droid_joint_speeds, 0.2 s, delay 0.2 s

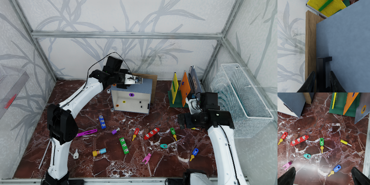R joints -5 60 66 -67 -8 -14, 248 -302 239, 51 10 -86, 18 -98 -1, 93. L joints -30 121 120 -38 14 73, 491 -23 265, 54 -58 -62, -70 10 -70, 26. Camera -151 -43 902, 65 -2 -76, -1 -100 2

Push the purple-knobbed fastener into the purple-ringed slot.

[0.00, 0.00, 0.00, 0.00, 0.00, 0.00, 0.00, 0.00, -0.41, -0.37, 0.09, 0.20, -0.13, 0.72]
